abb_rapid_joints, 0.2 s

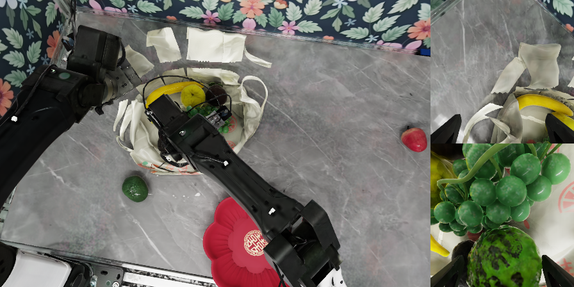R joints 52 142 126 -57 10 91, 366 104 44, 29 11 -95, -62 -74 -28, 92. L joints -8 102 83 -43 -18 -47, 440 299 151, 47 26 -84, 65 -75 13, 92. Camera 166 1 732, 28 6 -96, 16 -99 -1
T_ROB_R: MoveAbsJ [51.6,142.3,125.6,-56.8,9.7,91.3], vmax, fine, tool0;
T_ROB_R: g_MoveTo 91.5;
T_ROB_L: MoveAbsJ [-7.6,102.2,82.6,-42.6,-18.2,-46.8], vmax, fine, tool0;
T_ROB_L: g_MoveTo 92.4;

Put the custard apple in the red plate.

T_ROB_R: MoveAbsJ [51.6,142.5,125.5,-56.5,11.0,91.0], vmax, fine, tool0;
T_ROB_R: g_MoveTo 50.4;
T_ROB_L: g_MoveTo 92.1;
